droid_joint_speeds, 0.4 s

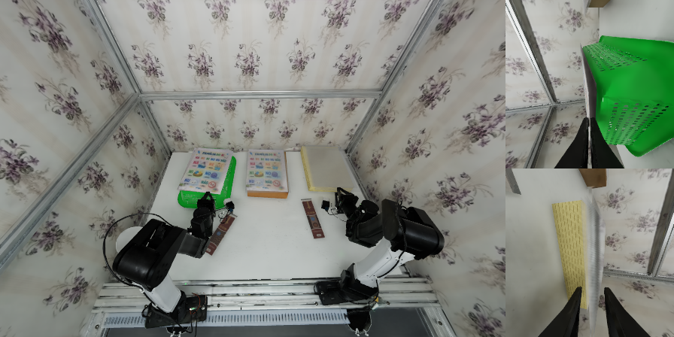R joints -29 106 20 70 -25 -95, 374 -412 75, 98 -1 -22, 21 -4 98, 31. L joints -23 103 24 69 -24 88, 400 203 113, 99 2 -14, -14 5 -99, 2. Camera -40 43 786, 65 -6 -76, -10 -99 0

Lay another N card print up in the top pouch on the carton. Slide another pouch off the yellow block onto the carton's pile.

[0.02, 0.27, 0.06, 0.34, 0.00, 0.05, 0.65, -0.03, -0.33, 0.04, -0.26, -0.07, 0.01, 1.00]
